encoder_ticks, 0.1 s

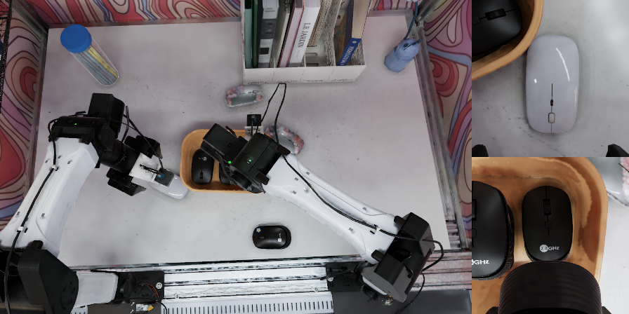R joints 51 112 97 -74 10 53, 261 -34 121, 16 -10 -98, -6 -99 9, 59. L joints -6 98 73 -70 18 112, 274 222 96, -12 -30 -95, -89 46 -3, 83. Camera 131 17 834, 22 -1 -97, -4 -100 0
2632,3319,3155,1202,2163,2650,59,1977,3159,2873,1254,2251,3324,83

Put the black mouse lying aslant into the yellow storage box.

2632,3311,3154,1206,2167,2656,18,1972,3156,2870,1235,2254,3318,84
